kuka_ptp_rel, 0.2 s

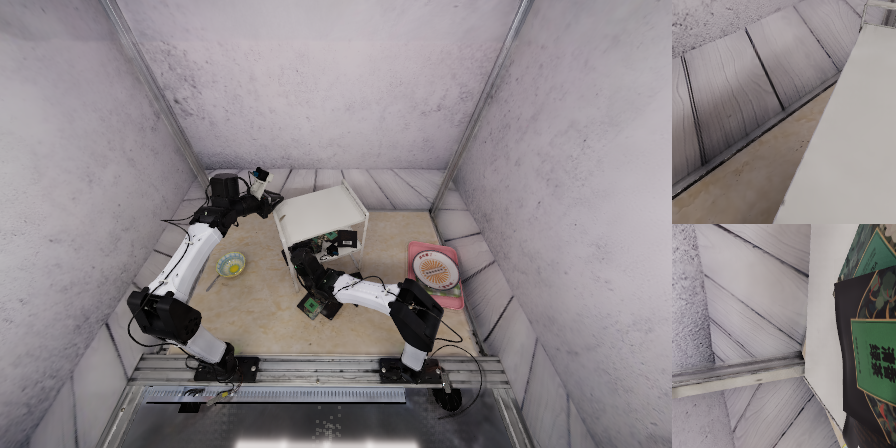R joints 59 99 68 10 35 102, 345 72 228, 89 35 -29, -27 -11 -96, 51. L joints -10 93 97 -29 32 13, 450 143 372, 69 -64 -35, -68 -73 0, 12. Camera -129 -63 893, 66 1 -75, 1 -100 0

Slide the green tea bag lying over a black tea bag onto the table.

R: PTP_REL {A1 -2.08, A2 4.91, A3 4.96, A4 0.08, A5 -2.14, A6 -0.69}
R: GRIP(50.2)
L: PTP_REL {A1 -0.01, A2 -0.14, A3 -0.30, A4 0.37, A5 -0.02, A6 0.03}
L: GRIP(12.1)
